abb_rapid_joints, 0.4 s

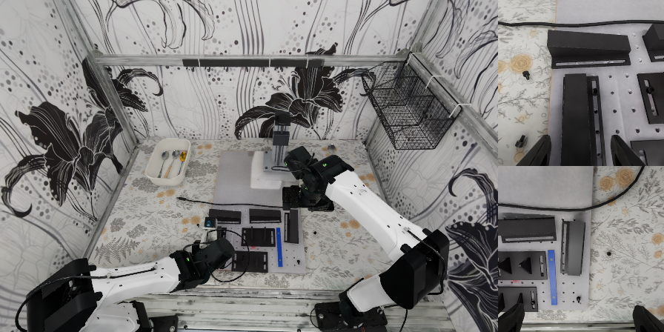R joints 26 84 81 -76 8 33, 268 -199 200, 25 -4 -97, -12 -99 1, 91. L joints -63 78 33 -14 -34 -44, 223 94 71, 71 -10 -70, -15 -99 -1, 53. Camera -128 -11 869, 65 -3 -76, -7 -100 -2
T_ROB_R: MoveAbsJ [26.1,83.8,81.1,-75.6,8.1,32.5], vmax, fine, tool0;
T_ROB_R: g_MoveTo 90.7;
T_ROB_L: MoveAbsJ [-62.7,78.4,33.4,-14.3,-34.3,-43.9], vmax, fine, tool0;
T_ROB_L: g_MoveTo 53.1;

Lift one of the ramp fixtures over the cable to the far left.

T_ROB_L: MoveAbsJ [-63.9,78.0,30.3,-9.2,-38.3,-44.8], vmax, fine, tool0;
T_ROB_L: g_MoveTo 45.6;
